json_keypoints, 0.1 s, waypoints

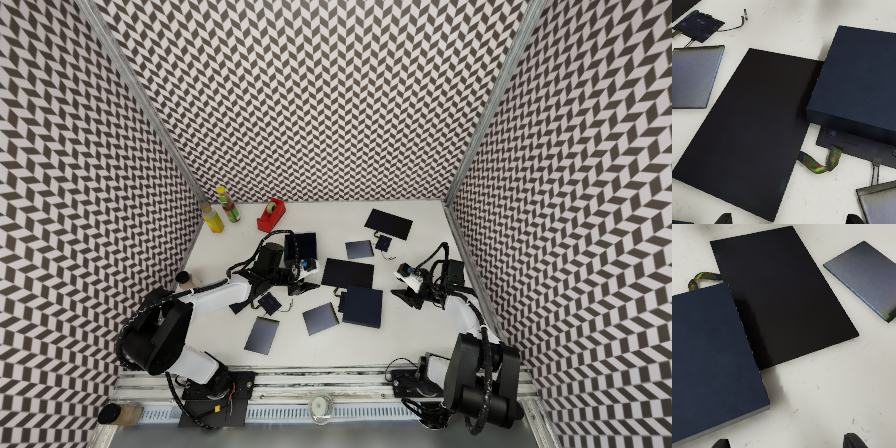R 262 -247 100, 47 67 -57, 85 -53 7, 49. L 289 27 107, 22 -81 -54, -98 -17 -13, 50. Camera -112 -53 880, 64 1 -77, -1 -100 -2
{"right": {"points": [206.1, -327.6, 169.0, 233.0, -228.5, 97.9, 291.6, -265.2, 102.7]}, "left": {"points": [263.1, 124.4, 172.6, 255.3, 21.2, 102.6, 323.3, 33.3, 111.8]}}

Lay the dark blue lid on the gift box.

{"right": {"points": [193.1, -334.3, 161.0, 190.0, -232.7, 88.7, 254.9, -253.1, 89.3]}, "left": {"points": [262.5, 89.5, 166.0, 228.5, -4.4, 91.2, 296.2, -8.8, 96.9]}}
